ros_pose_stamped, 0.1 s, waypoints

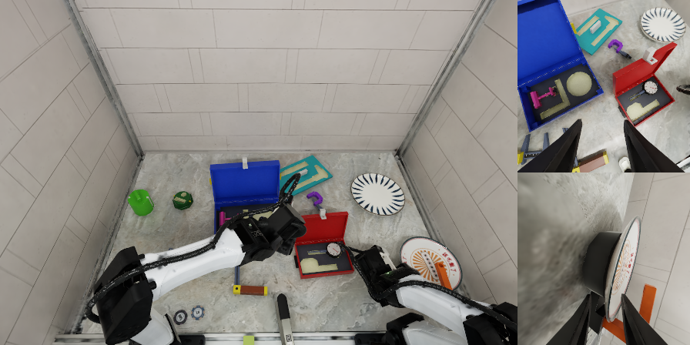R 175 -398 55, 35 -78 -51, 21 -46 86, 39. L 266 -3 171, 59 -27 -76, -41 -91 1, 57. Camera -122 66 886, 65 -1 -76, -1 -100 1
right_pose: {position: {x: 0.1750, y: -0.3983, z: 0.0549}, orientation: {x: 0.849, y: 0.184, z: 0.103, w: 0.484}}
right_gripper: {position: 0.0387}
left_pose: {position: {x: 0.2660, y: -0.0030, z: 0.1715}, orientation: {x: 0.918, y: -0.196, z: 0.337, w: 0.077}}
left_gripper: {position: 0.0567}

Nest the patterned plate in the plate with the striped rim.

right_pose: {position: {x: 0.1745, y: -0.3982, z: 0.0552}, orientation: {x: 0.850, y: 0.184, z: 0.102, w: 0.483}}
right_gripper: {position: 0.0000}
left_pose: {position: {x: 0.2667, y: -0.0034, z: 0.1714}, orientation: {x: 0.919, y: -0.197, z: 0.332, w: 0.080}}
left_gripper: {position: 0.0563}
